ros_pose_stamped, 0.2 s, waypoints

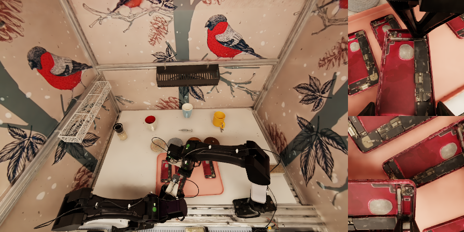R 184 15 84, 2 4 -100, 85 -52 0, 9. L 103 83 79, 62 -35 -70, -50 -86 -1, 66. Camera -104 80 863, 67 -4 -74, -11 -99 -4
right_pose: {position: {x: 0.1839, y: 0.0147, z: 0.0838}, orientation: {x: -0.872, y: -0.488, z: -0.020, w: 0.011}}
right_gripper: {position: 0.0087}
left_pose: {position: {x: 0.1026, y: 0.0834, z: 0.0790}, orientation: {x: 0.891, y: -0.242, z: 0.372, w: 0.097}}
left_gripper: {position: 0.0660}

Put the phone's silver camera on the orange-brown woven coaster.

right_pose: {position: {x: 0.1841, y: 0.0148, z: 0.0795}, orientation: {x: -0.872, y: -0.488, z: -0.014, w: 0.009}}
right_gripper: {position: 0.0084}
left_pose: {position: {x: 0.1033, y: 0.0835, z: 0.0791}, orientation: {x: 0.892, y: -0.240, z: 0.371, w: 0.096}}
left_gripper: {position: 0.0254}
